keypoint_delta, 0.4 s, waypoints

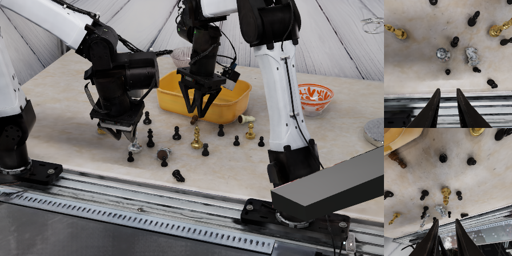R 11 629 1266, -13 98 -12, 67 0 -74, 32. L -147 654 1187, 11 94 32, 95 0 -32, 28. Camera 731, 0 47 88, 100 0 0

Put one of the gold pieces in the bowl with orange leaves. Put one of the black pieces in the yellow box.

R504527510505501502500502510 L504524511498501500507501498
